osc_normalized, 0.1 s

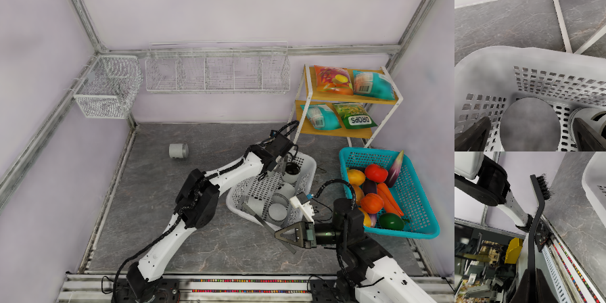R 115 -96 189, 2 99 -14, 37 -14 -92, 8. L 454 -114 92, 63 -17 -76, -26 -96 -1, 85. Camera -120 39 852, 63 2 -78, 1 -100 -2

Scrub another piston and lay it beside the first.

[0.000, 0.000, 0.000, 0.000, 0.000, 0.000, 1.00, -0.001, -0.002, -0.018, 0.000, 0.000, 0.000, -0.83]
